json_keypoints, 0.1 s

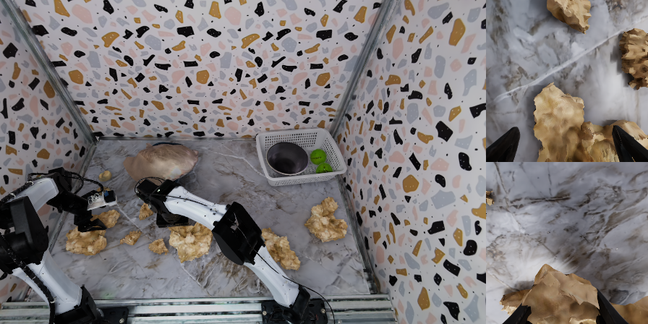R 293 79 71, 18 1 -98, 6 -100 0, 51. L 330 355 55, 10 -38 -92, -95 -30 2, 90. Camera -130 -106 930, 63 -6 -78, -5 -100 4
{"right": {"points": [271.6, 78.0, 189.5, 290.5, 114.6, 71.4, 294.7, 44.2, 71.3]}, "left": {"points": [317.8, 399.9, 166.1, 277.1, 338.1, 56.7, 382.2, 371.8, 54.3]}}

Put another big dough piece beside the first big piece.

{"right": {"points": [269.9, 79.8, 155.0, 293.2, 95.4, 37.4, 294.6, 66.6, 37.5]}, "left": {"points": [324.6, 391.8, 134.1, 286.0, 330.5, 23.6, 391.0, 364.8, 23.1]}}
